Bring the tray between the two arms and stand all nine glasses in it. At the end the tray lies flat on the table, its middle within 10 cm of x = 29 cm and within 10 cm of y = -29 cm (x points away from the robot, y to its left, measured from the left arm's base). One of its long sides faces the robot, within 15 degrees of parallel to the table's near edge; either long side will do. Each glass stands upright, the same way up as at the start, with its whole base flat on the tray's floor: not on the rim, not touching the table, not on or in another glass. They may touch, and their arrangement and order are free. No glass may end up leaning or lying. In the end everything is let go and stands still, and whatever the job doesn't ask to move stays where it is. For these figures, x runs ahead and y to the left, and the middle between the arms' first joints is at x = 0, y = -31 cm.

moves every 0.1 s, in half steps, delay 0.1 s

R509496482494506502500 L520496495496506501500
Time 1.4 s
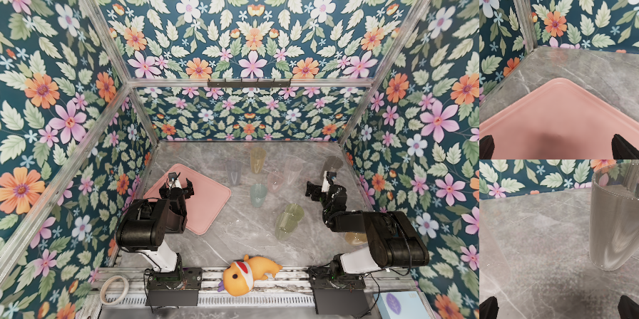C552 R594700375504540592599507493093 L425697374467524591595507532093

R517492463489510504500 L541494490492514501500
R525488445485516505500 L561488486488520502500
R534492433479520505500 L571484484486524503500
R541508427472524505500 L572492482482524504500
R542520420467526507500 L571502480478524503500
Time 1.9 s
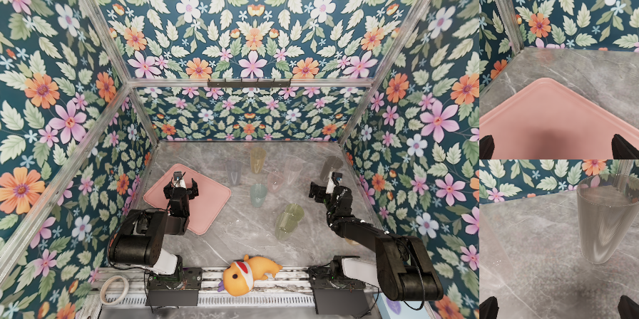C552 R597694367508543590599510486093 L435694372477528593597508521093

R542524418465526508500 L571504480476524504500
R542522418464526506500 L571498484476526504500
R540514421465526508500 L571490486480526505500
R537504424467524507500 L572488488480526505500
R538494426470524506500 L573490485480526505500
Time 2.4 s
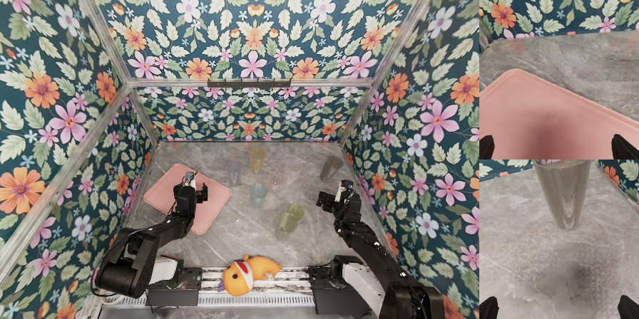C552 R604695353517557580595511471093 L450693368493539592599512503093

R537494424470524506500 L573488485480526505500
R536494420470524506500 L573484484482524504500
R534494421470524506500 L573480484484524503500
R532490421471522508500 L573480484484524501500
R530488420473522507500 L571478484484524501500
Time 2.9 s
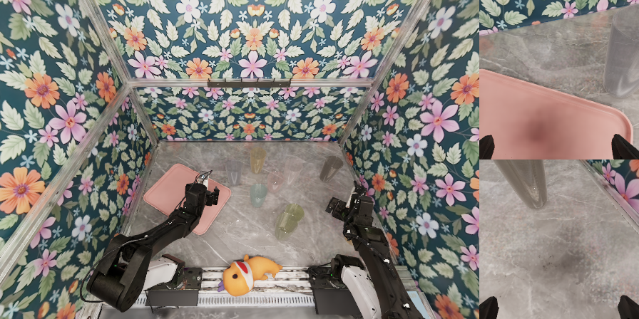C552 R611692339526568568589509456093 L465692365507550587598514484093

R528488421473520507500 L571478484484524501500
R521488421474518509500 L572476482484524501500
R522486423474516509500 L572478482483524500500
R520484423475514508500 L574482481483524500500
R516482425475512508500 L572486482481524500500
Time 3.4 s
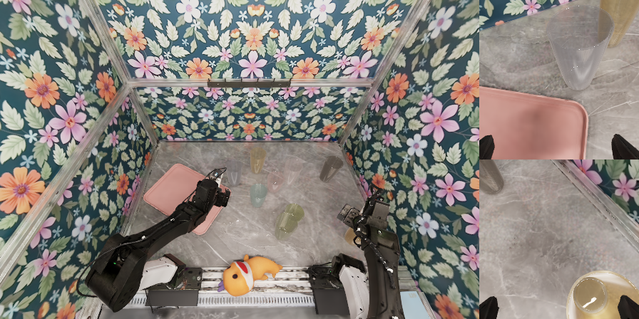C552 R618690325534579552579506439093 L479689362520557579593513467093

R515482425475510508500 L573488479482524502500
R511484433477506508500 L573484479481524500500
R508486438479504507500 L573482479481524500500
R499492460483498506500 L573482479481524500500
R491492480489492504500 L573482479481524500500
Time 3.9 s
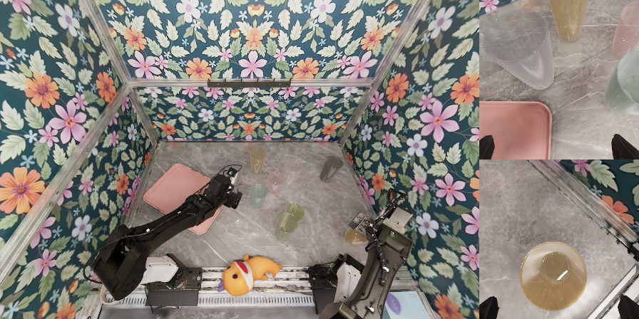C552 R624688312537585537570501429093 L493687359531566568587510451093

R487492494495490504500 L575484479482526502500
R491490499499492503500 L573484477482524502500
R494488500 L551488483485518501500
R496488501 L545488483487516500500
R498490501 L539488485490514501500
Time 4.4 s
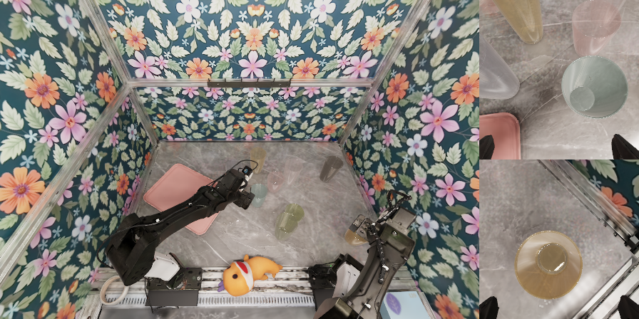C552 R622687312534587537573500432093 L505685356539572557579506439093

R498496501 L544486485490516501500
L538484489493514498500
L531484492493512498500
L526486491494510500500
L529484492496510499500
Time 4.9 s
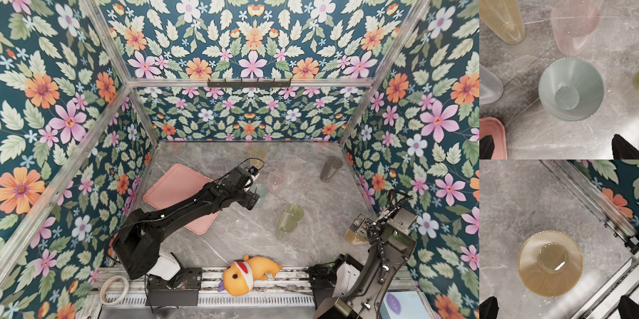C552 R622687311533587537574500433093 L511685354542576550575502434093

L529484492496510499500
L527486493496510499500
L525486493496510499500
L520486495497508499500
L516486497500506500500
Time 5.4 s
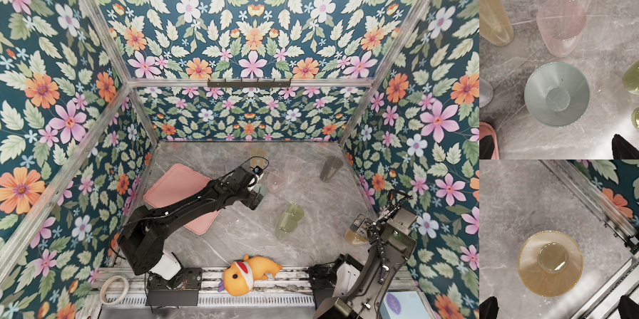C552 R622687311533587537574500433093 L514684353544577546572500431093

L512486498
L510486499
L511486501
L509486501
L509488501
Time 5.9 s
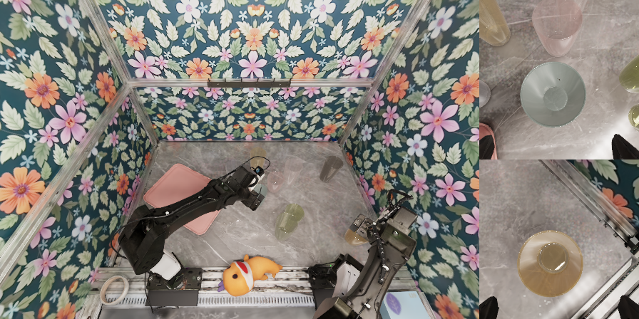C552 R622687311533587537574500433093 L515683353544577546572501430093

L504494499
hold
hold
hold
hold
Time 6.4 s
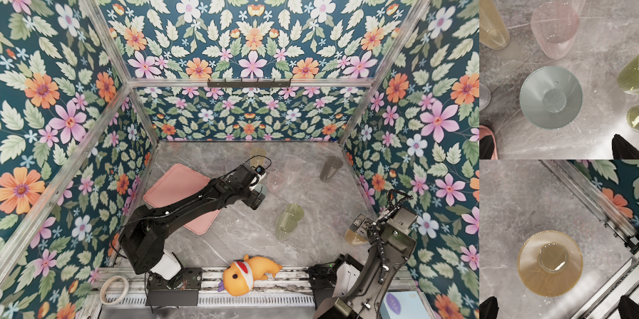C552 R622687311533587537574500433093 L516683353544577546571501430093

L503516509499502498500
L506534519
L510550524
L515556525
L514556527
L515554531
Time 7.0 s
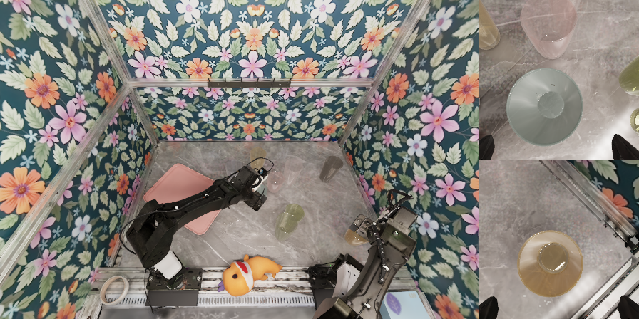C552 R622687311533587537574500433093 L519691355545578543569500428093

L521546535
L523540536
L524530540
L530516545504496494500
L524498538506498492500
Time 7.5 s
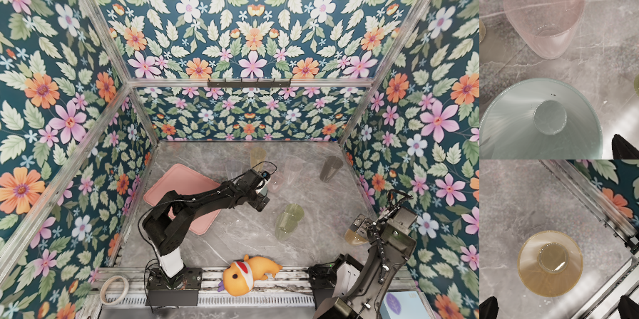C552 R622687311533587537574500433093 L524701359544580542569500428093

L514488529506496492500
L502490518504496494500
L499492515502496495500
L499494515502496495495
L499494515502496495495
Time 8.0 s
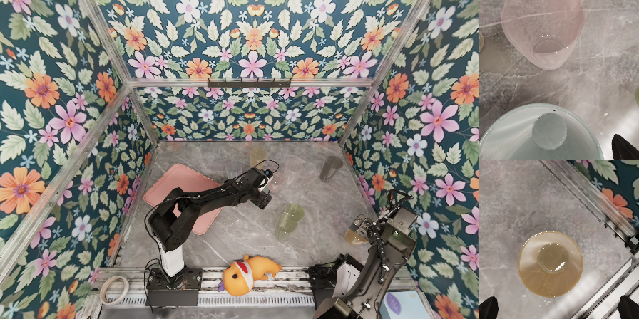C552 R622687312533587537574500433093 L526700361545578543569500428092

L498494513503496497491
L499496509501498497491
L499498504502500499491
L501500502500500500491
L500500500500500500491
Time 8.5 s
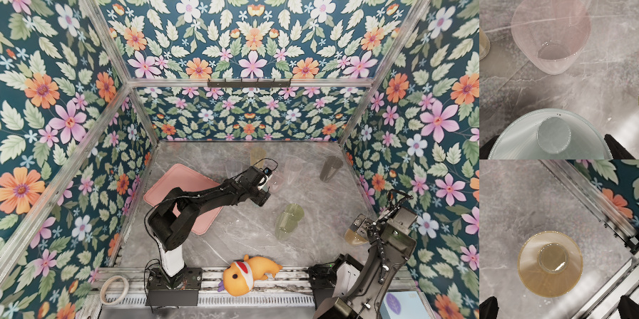C552 R622687312533587537574500433093 L525699363546577544570500428079

L500500500500500500491
L499500498500500500495
L500500500500500500495
L500484500500500500495
L499468498500500500506
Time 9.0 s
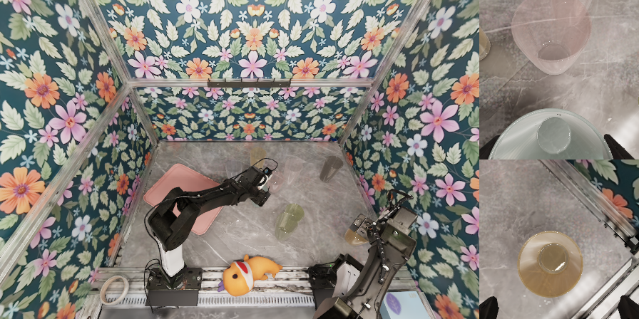C552 R622687312533587537574500433093 L525699363546577544570500428078

L499450498
L499438496
L496434493
L492434490
L490446489
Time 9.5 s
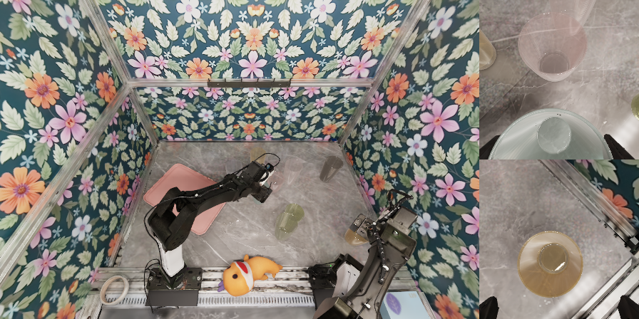C552 R622687312533587537574500433093 L527692364545577544570500428078

L490460489
L492472488
L492476490
L493474492
L496472493
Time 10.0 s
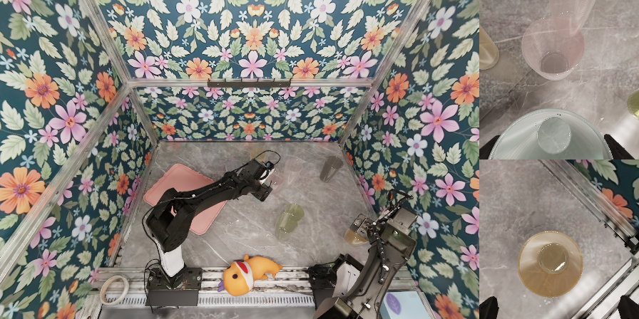C552 R622687312533587537574500433093 L526690363545578543570500428078

L496474495
L499480496
L499490498
hold
hold
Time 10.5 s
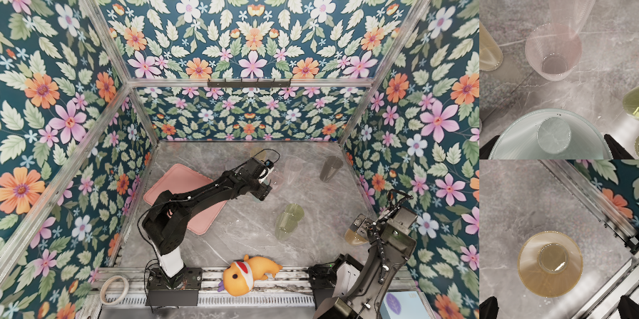C552 R622687312533587537574500433093 L525687363546577544570500428078

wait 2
L484500501500496500500
L465500503500492500500
L448500503500488500500
L436508503498484501500
L421514504497480503500
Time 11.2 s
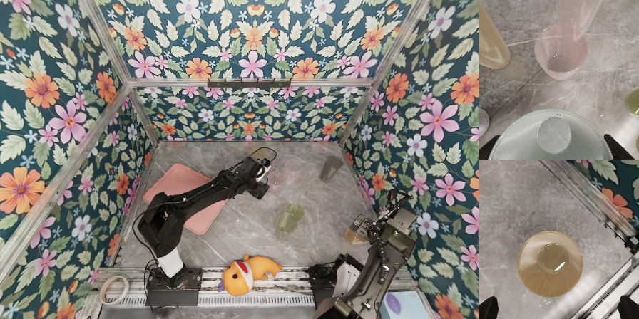C552 R622687312533587537574500433093 L520684363545576547573500431078

L412518507497478503500
L402516510497476503500
L422516508497480503500
L425516509497480503500
L420520508495480504500
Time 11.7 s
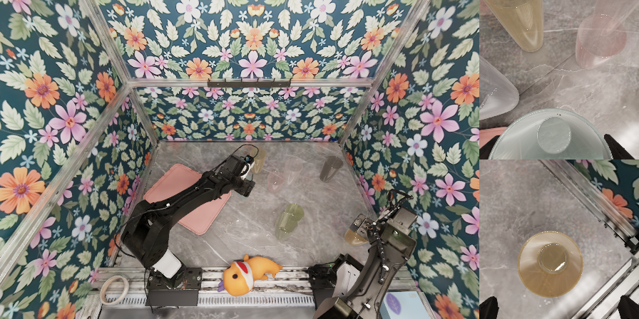C552 R622687312533587537574500433093 L505683366540575552580499441078

L404522510495476504500
L420520506495480504500
L424520507495480504500
L423522509495480504500
L409524512493476504500
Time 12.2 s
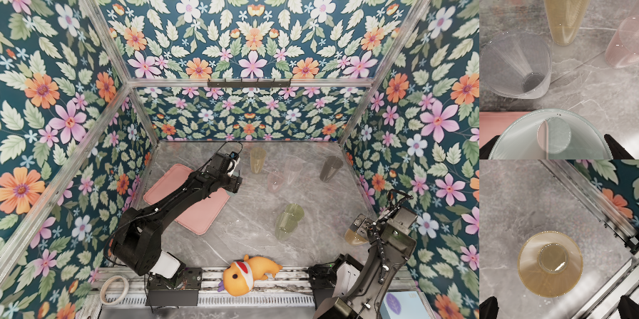C552 R622687312533587537574500433093 L490682369532575558588499452078

L422524508493480504500
L427522508493482504500
L425522511493484504500
L413524517493480504500
L428524512493484504500
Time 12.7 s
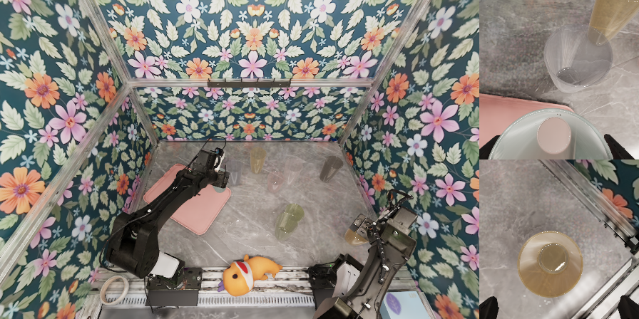C552 R622687312533587537574500433093 L474681374523576561594499467078

L433520514495484504500
L432518519495486504500
L421516527494482502500
L434516525495484504500
L441514531496486501500
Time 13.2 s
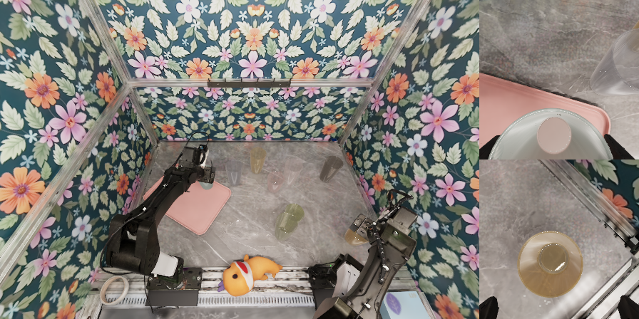C552 R622687312533587537574500433093 L459681379514576563598499480078

L438518536494486502500
L426518544494482502500
L436518537495484504500
L441518537494484502500
L440520542494484502500
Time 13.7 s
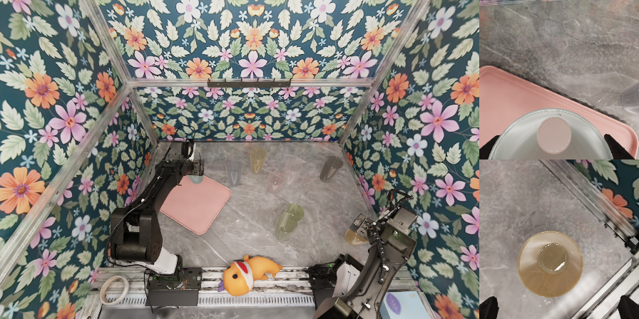C552 R622687312533587537574501433093 L447680385507576565600499491078

L425518551494480502500
L438522540494482502500
L445522536492484503500
L447522537492484503500
L442534541492482503500
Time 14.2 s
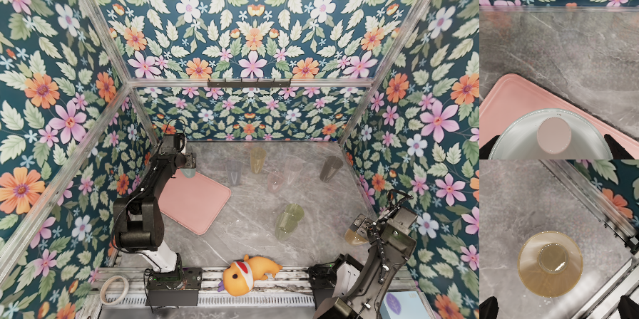C552 R622687312533587537574501433093 L437679394501576565600499500078

L436546541494480500500
L450570528492484501500
L465576522494488502500
L479564518499492503500
L485562512499494503500
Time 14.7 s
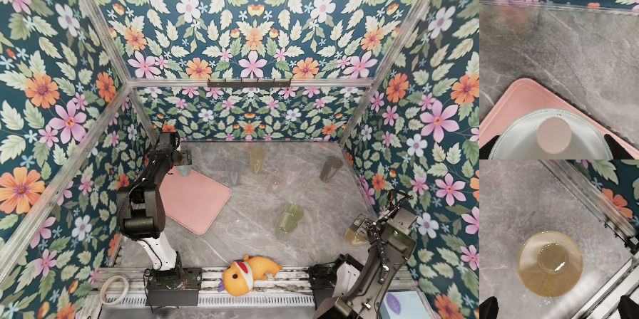C552 R622687312533587537574500433093 L429686400496577563600498508078

L487564505497494503500
L486566503496494501500
L487564500494494502500
L487560500494494502500
L487556500496496501500
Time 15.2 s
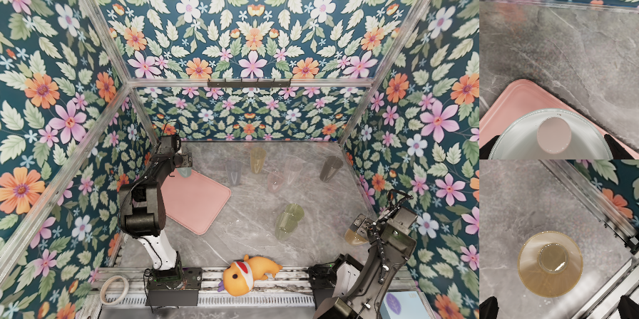C552 R622687312533587537574501433093 L429690400496577564600498508078

L487556500496496501500
L489560498494496502500
L489558498494496502500
L489552498494496502500
L488546496494496502500
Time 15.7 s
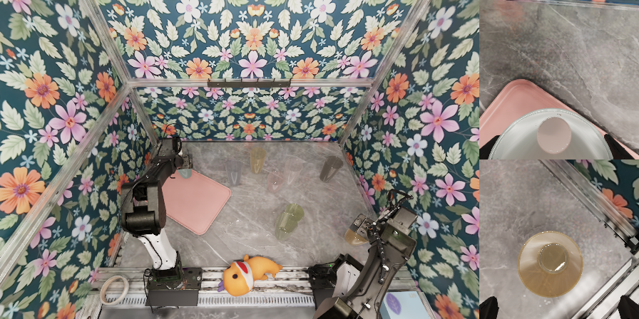C552 R622687312533587537574501433093 L429694401496576564600498508078

L488542496494496502500
L488542496494496502500
L489542493492496503500
L489538493492496503500
L492524496494496502500
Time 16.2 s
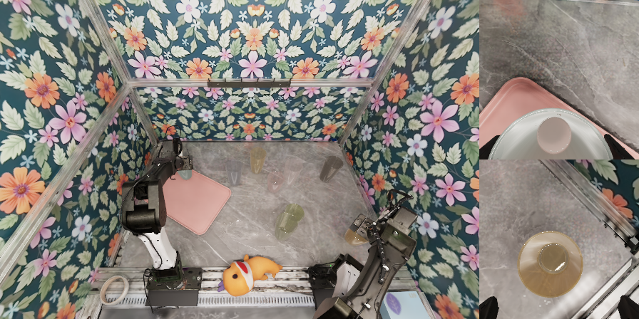C552 R622687312533587537574501433093 L428698400495578563600499509078

L496506499
hold
hold
hold
hold
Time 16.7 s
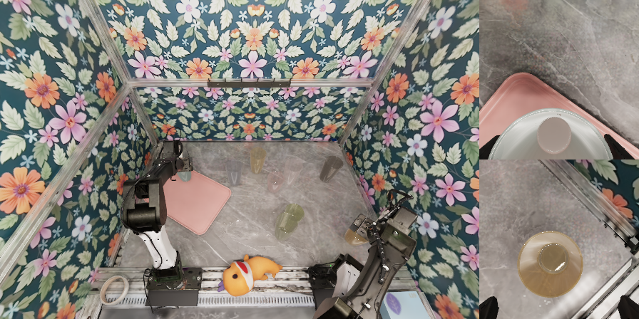C552 R622687312533587537574501433093 L428699400494578562599500510078

hold
L500500500500500500515
L500500500500500500515
L502500499500500500510
hold
hold
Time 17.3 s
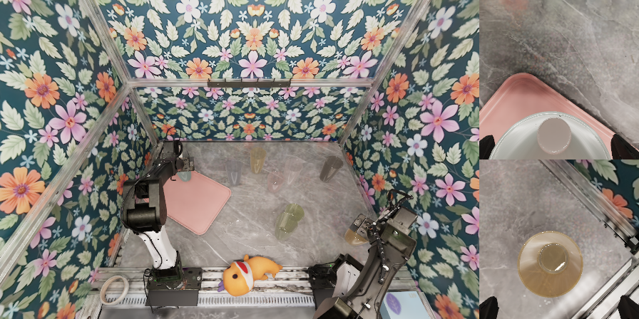C552 R622687312533587537574501433093 L428699400494578562599500511092

hold
L502484487
L504466475
L508426449
L510388425
L519388420502504499500
L528414423500508500500
L546462429493514498500
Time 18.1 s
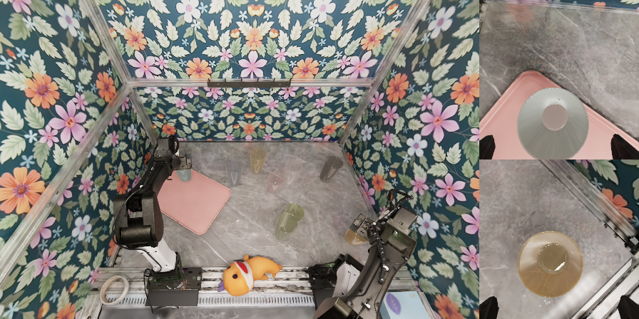C552 R622687312533587537574501433093 L429680392493574567599500511092

L559498431487520498500
L576508432487526498500
L587502434492532501500
L592492435496534499500
L571490448499528498500
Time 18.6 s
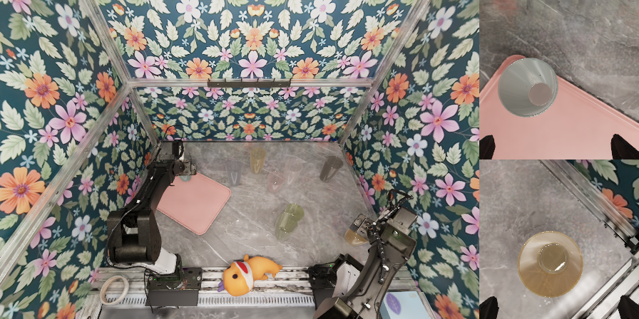C552 R622687312533587537574501433093 L440680381500577563600500499092

L569492449499528498500
L572496446497528499500
L585496439497532499500
L573492448497528499500
L569492447499528498500
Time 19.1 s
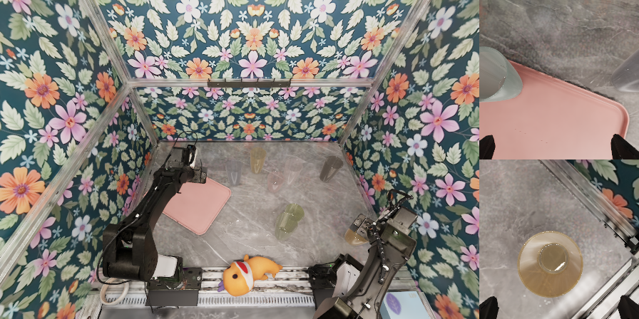C552 R622687312533587537574501433093 L454679373511577563599500483092

L570496444497528499500
L582500436498532501500
L569498447498526501500
L562496447498526501500
L562496447498526501500
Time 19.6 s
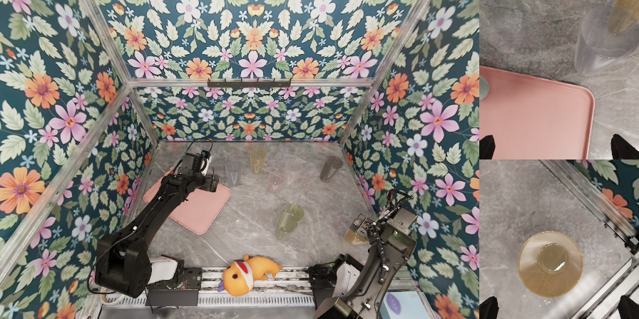C552 R622687312533587537574501433093 L468678366521577561595500468092

L573498437498528501500
L562498445498524501500
L558498446498522501500
L558498446498522501500
L566500439496524501500
